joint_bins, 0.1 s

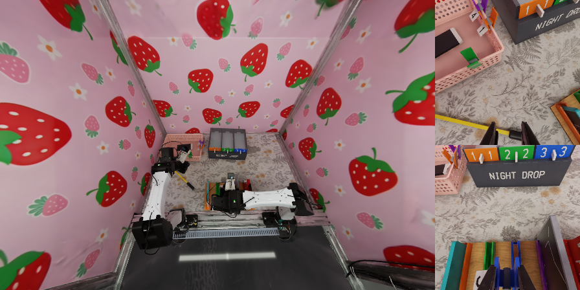R joints 87 99 79 -61 55 86, 160 19 179, 82 2 -57, -4 -100 -9, 22. L joints 6 66 62 -52 22 29, 291 274 206, 55 -32 -77, -50 -87 0, 25. Camera -119 87 893, 63 -2 -77, -3 -100 0

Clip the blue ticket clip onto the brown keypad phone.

129 132 125 127 128 129 33 128 128 128 128 128 128 69
